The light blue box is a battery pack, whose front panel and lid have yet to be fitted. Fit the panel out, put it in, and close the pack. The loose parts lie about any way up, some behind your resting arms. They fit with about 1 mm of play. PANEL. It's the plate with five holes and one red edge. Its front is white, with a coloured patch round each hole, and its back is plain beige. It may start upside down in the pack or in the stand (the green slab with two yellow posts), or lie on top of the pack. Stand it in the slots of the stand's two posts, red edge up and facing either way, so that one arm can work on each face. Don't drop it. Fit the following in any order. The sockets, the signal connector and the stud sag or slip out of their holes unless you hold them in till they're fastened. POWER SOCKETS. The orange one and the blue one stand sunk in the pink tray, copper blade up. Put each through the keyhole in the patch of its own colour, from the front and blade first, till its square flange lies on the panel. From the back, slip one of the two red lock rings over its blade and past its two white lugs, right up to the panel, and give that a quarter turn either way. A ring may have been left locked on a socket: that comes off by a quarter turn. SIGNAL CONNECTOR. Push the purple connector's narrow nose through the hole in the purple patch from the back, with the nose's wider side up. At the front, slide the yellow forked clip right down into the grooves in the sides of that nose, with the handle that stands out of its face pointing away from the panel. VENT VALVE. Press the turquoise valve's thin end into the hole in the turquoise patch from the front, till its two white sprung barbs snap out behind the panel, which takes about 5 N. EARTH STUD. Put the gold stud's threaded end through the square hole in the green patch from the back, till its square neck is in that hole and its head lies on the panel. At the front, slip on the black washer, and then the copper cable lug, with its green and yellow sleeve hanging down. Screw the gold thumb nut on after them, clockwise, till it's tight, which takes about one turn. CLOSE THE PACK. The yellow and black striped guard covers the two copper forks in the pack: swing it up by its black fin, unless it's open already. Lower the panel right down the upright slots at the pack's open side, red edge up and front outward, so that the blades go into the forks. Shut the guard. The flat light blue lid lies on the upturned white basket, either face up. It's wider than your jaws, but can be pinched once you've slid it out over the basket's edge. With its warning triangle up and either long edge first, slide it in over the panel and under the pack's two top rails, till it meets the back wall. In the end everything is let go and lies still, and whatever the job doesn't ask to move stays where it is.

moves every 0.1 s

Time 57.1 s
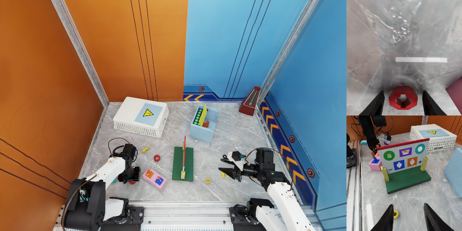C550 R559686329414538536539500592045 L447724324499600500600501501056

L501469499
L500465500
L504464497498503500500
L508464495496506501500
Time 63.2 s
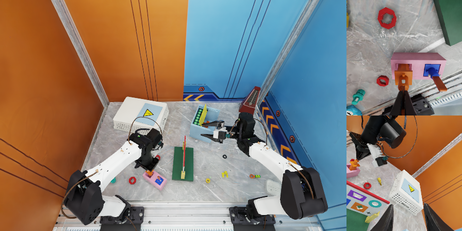C550 R536658360402510517505430572045 L472696329500600501583501445005

L502456499503505497496
L506466502507510494496
L510473505511514491496
L514477509515518489496
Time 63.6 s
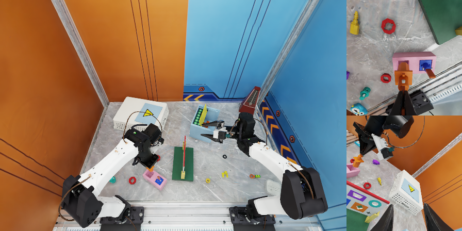C550 R536658360402510517505430572045 L474687330505600506580500440005

L518478513517520488496
L521480517519521487496
L523482518519522486496
L524482518519522486496
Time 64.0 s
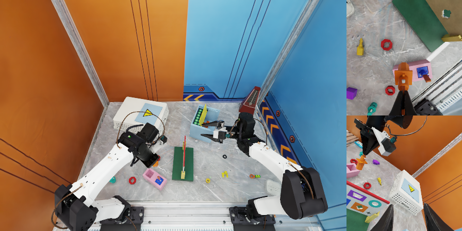C550 R536658360402510517505430572045 L478683333518597518568501427005

L525479519520522485496
L525477521521522484496
L524476522522521484496
L525475522523521484496
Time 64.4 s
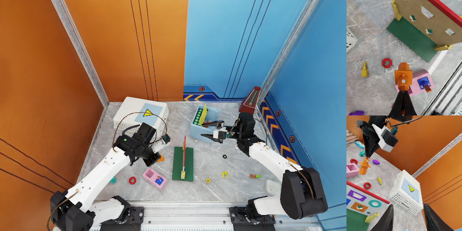C550 R536658360402510517505430572045 L483681336532591525556504417005

L526474522523522483496
L526472522524522483496
L526470523524522483496
L527469522525522483496
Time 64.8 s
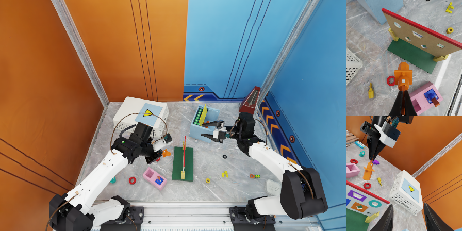C550 R536658360402510517505430572045 L488679341548582531541510410005

L528467521526523482496
L527467520526523482496
L527465520526523482496
L527465520526523482496
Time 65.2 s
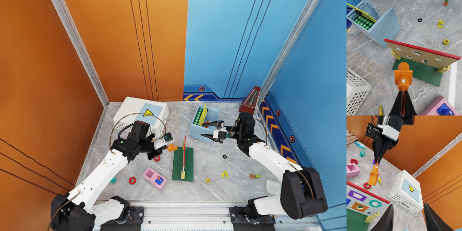C550 R536658360402510517505431572045 L495674346566567533525522406005

L527466520526523482496
L526468518525523482496
L525467517526522482496
L525466516527522482496
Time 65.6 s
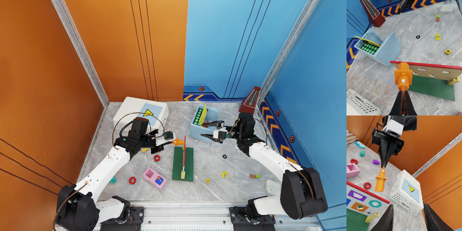C550 R536658360402510517505431572045 L501670351580552529512533406005

L524465515527523482496
L523465515527523482496
L521465514526522483496
L516466510523517485496
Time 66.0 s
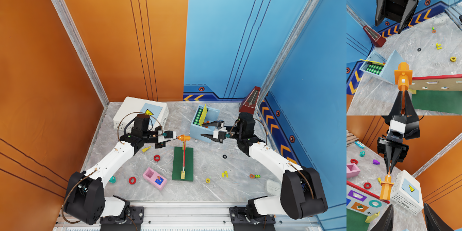C550 R536658360402510517505431572045 L507668355590538520501545411005

L514464508522515486496
L512463508522514487496
L511466509521513488496
L509468509519511489496
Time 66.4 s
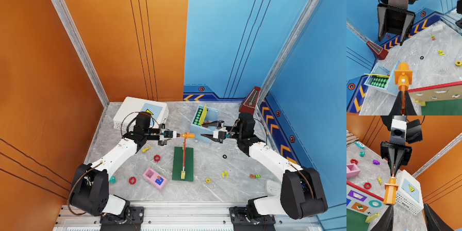C550 R536658360402510517505431572045 L510665357595528513496553416005

L508468508519510489496
L507468507518510490496
L507469508518510490496
L505471507516509491496
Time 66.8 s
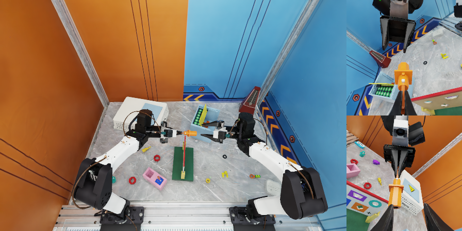C550 R536658360402510517505431572045 L512663358597522509494559420005

L503475505514506493496
L501477503513504494496
L500478502512503495496
L500480502510503496496
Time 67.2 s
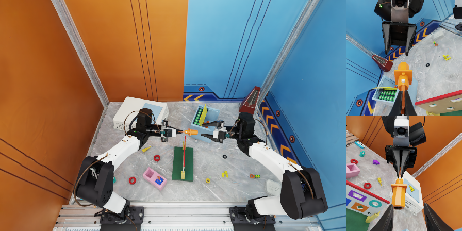C550 R536658360402510517505431572045 L513662359598518506493563422005

L499481502509503496496
L499484503508502497496
L499489502506501498496
L500495501503500499496
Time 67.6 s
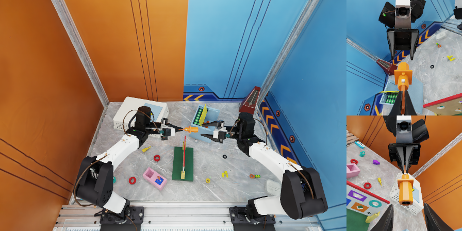C550 R536658360402510517505431572045 L513657359599514505494569428005

hold
hold
hold
hold
R492502502
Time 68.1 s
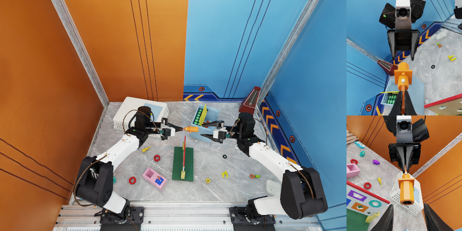C550 R536658360402510517505431572045 L513657359599514505494570428005

R486503503
R482503505
R484500507
R488497508503502500500
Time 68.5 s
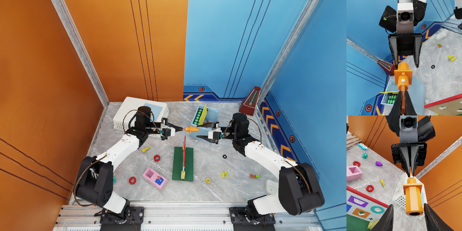C550 R530660359402511514503433574045 L513657359599514505494570428005

R491496508503503500500
R495496507503503500500
R494497506503502500500
R493497506503502501500
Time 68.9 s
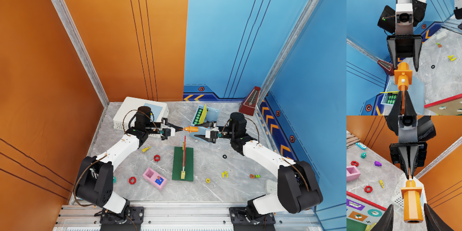C550 R528660360402511514503433574045 L513657359599514505494570428005

R493497505503502501500
R495497505503502501500
R496497505503502501500
R497497505503502501500
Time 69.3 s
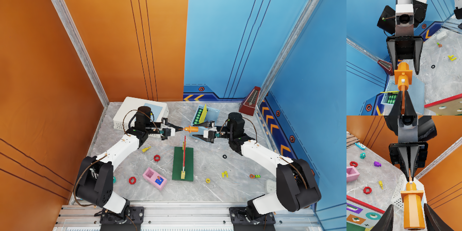C550 R526661361402511514503433574045 L513657360599514505494570428005

R498497504503502500500
R499496504503502500500
R500495504503502500500
R500497503503502500500
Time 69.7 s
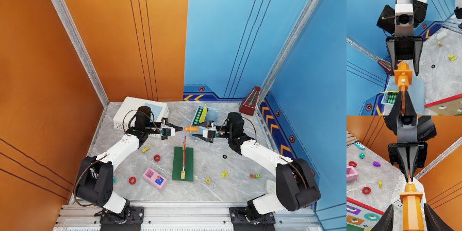C550 R526660361402511515504432574045 L513657360599514506494569428005

R500498502
R500498502502501500460
R500498501502501500460
R500498500502500501475
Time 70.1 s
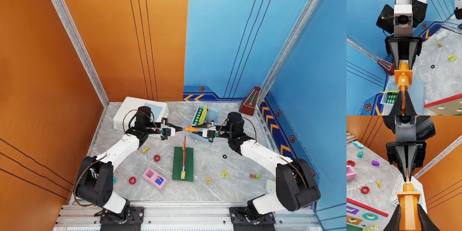C550 R526660362402511516504432573024 L513657360599514505494569428005

R500499500501500501477
R500498500501500501476
R500499500501500500477
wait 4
L500500500500500500518
L500500499500500500518
L500500500500500500514
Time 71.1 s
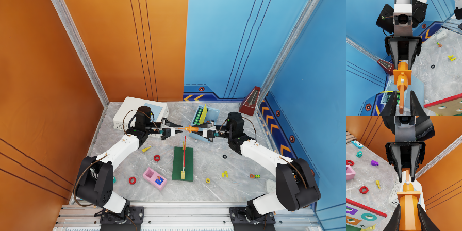C550 R526660362402510517505431572024 L513657360599514506494569428021

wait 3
L491499499
L482498499
L474497498
L472498494
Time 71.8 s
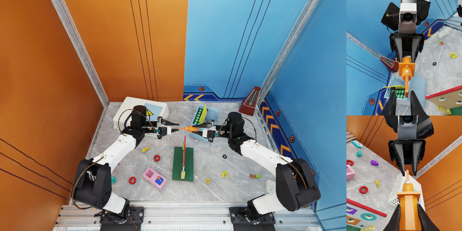C550 R526660362402510517505431572024 L508655361599514509497570428022

R509509494495500500490 L480506492496501504500
R518518490491500499490 L488513491493499507500
R526528485485501498490 L492518492491496510500
R531531482482501498490 L492521495490493512500
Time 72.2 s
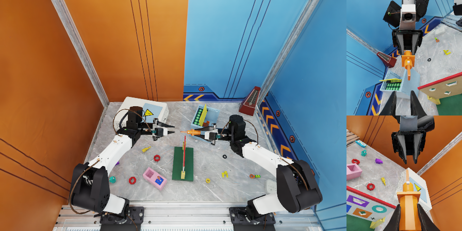C550 R530666360402514517505437578024 L503658359597521511495565424022

R527527482484500499490 L492520497491492512500
R523530481482499499490 L492522499490490513500
R521534481480499499490 L491524499489489515500
R517529483483498499490 L493520498491491513500
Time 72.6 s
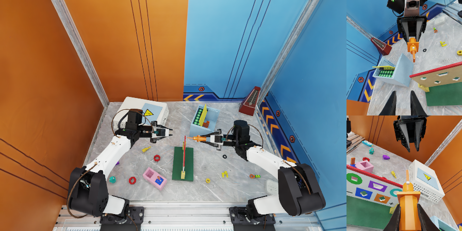C550 R538675356403519517506451587024 L500664359592534519496556417022

R515532483482499499490 L492522498490490514536
R513536483480499499490 L492524497488489516536
R509531485483498500490 L494519497491492512518
R506536487480499500490 L492520498489490513500
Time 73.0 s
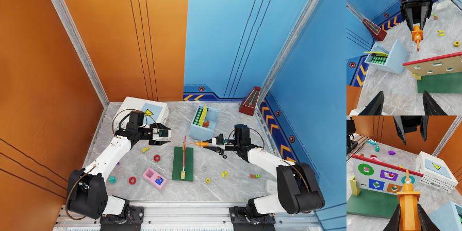C550 R541683354404524515506465593024 L498670359585547524498549413057

R503540488478499499490 L491523498488489514500
R499547489474500499490 L490526497486487517500
R495549491472500499490 L489528496485486518500
R492544493474501499490 L487529497484484519500
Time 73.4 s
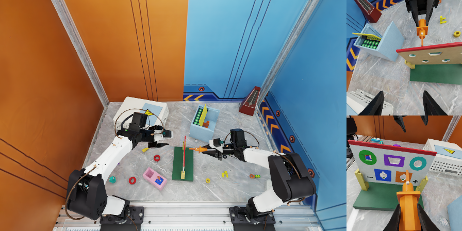C550 R541697352405529510506486599024 L496677359573562528502539408057

R489537496479501499490 L486531497483484519500
R492522497486501500490 L486532497483483519500
R497512498492502500490 L485535498482483520500
R500504499495502501490 L485537497482483520500
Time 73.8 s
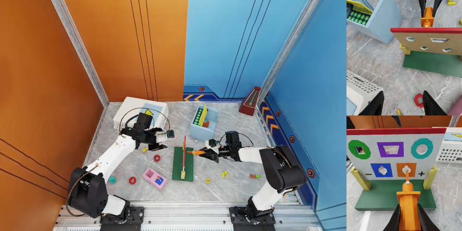C550 R538703352405531507507498600024 L493683358559575529510529405057

R501503497496501501490 L484536497482483520500
R501503496497500501490 L484535496482483520500
R501504496497500501490 L484534495482483520500
R501503496497500501490 L484534495482484520500
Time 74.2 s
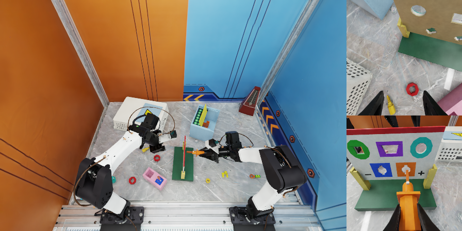C550 R538703352405531507508500600024 L489693358537590524523516404057

R500502497 L484534494482484520500
L483533493482484520500
L483533492483484520500
L483532490483484521500
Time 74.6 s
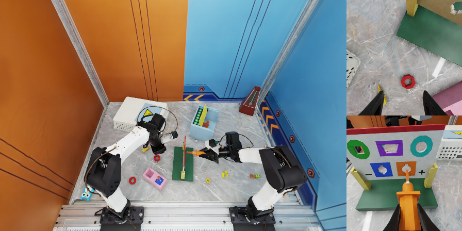C550 R538704352405531508508501600024 L486701359520597516534508406057

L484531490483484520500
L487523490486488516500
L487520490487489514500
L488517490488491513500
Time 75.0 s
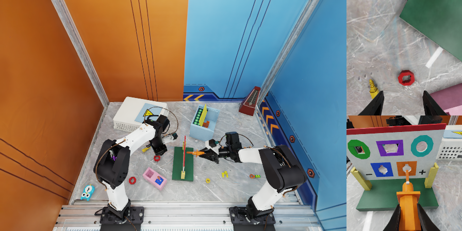C550 R538704351405531507508502600024 L483708358503600506547503412057

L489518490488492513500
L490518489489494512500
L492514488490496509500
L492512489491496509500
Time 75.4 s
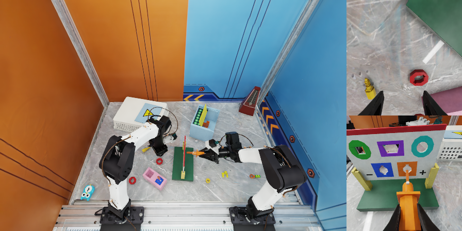C550 R538704351405530507508502600024 L482711358497600501552502415057

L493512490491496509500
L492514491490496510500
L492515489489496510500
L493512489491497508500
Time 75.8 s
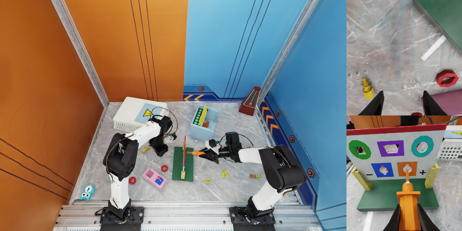C550 R538704351405530507508502600024 L481713359492600497556502417057

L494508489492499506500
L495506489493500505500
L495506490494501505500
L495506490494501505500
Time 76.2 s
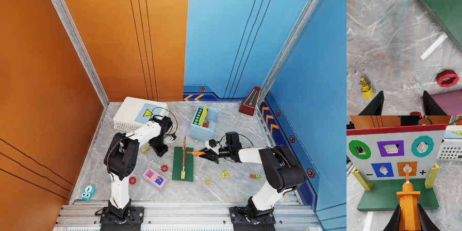C550 R538704351405530507508502600024 L480714358490599495558502418057

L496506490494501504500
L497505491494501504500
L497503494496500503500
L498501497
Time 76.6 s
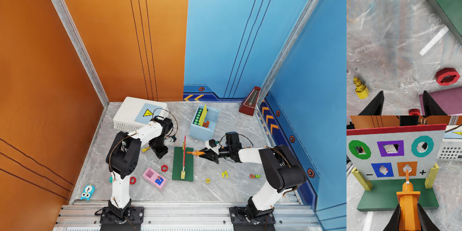C550 R538704351405530507508502600024 L480715356487599490557500418057

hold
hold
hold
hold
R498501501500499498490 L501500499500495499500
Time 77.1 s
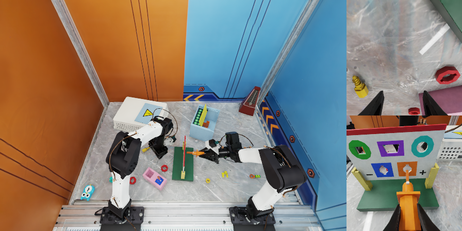C550 R538704351405530507508502600024 L479715356486598490558500418057

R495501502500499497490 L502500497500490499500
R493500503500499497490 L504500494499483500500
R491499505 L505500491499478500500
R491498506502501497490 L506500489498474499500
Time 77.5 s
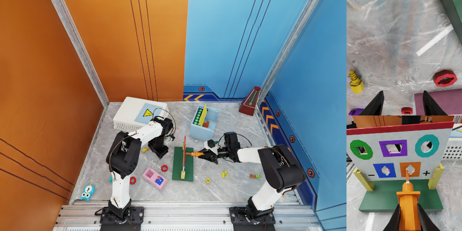C550 R537704350405531504505503600024 L480715355486598488569501428057

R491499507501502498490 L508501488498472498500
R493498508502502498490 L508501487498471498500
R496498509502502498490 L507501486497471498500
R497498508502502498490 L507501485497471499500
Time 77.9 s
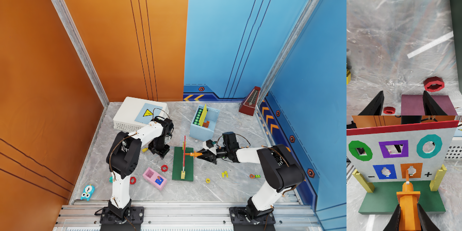C550 R535704350405532504505504600024 L481715354490598486584501446057

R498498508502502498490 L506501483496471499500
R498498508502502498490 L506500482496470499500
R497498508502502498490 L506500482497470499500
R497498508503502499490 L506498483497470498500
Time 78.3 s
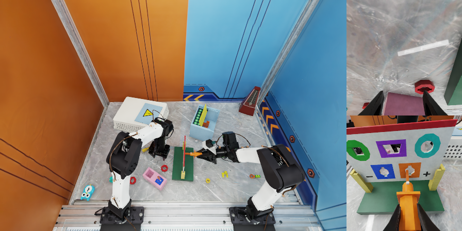C550 R535705351406533505506503600024 L483717350493598480597502475057

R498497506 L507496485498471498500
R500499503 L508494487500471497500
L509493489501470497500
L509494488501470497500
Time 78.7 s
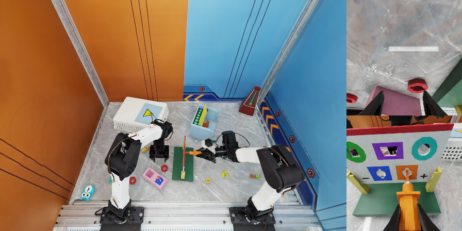C550 R534704352406533506507501600024 L484717347498597477600503502057

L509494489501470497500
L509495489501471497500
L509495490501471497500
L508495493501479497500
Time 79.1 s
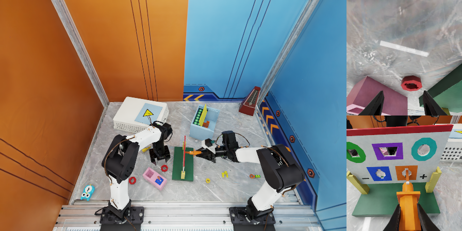C550 R534704352406533507507501600024 L485717344503597477596503529057

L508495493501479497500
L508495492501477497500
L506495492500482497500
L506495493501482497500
